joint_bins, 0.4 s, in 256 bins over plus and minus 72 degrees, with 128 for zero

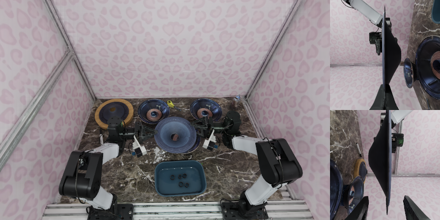R joints 9 97 44 53 -78 -91, 325 -80 237, 3 100 0, -1 0 100, 49. L joints -7 89 38 50 81 92, 297 103 237, 4 -100 0, 0 0 -100, 2. Camera -118 65 906, 64 -1 -77, -2 -100 0

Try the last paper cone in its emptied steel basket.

128 128 128 128 128 128 145 128 128 128 128 128 128 4
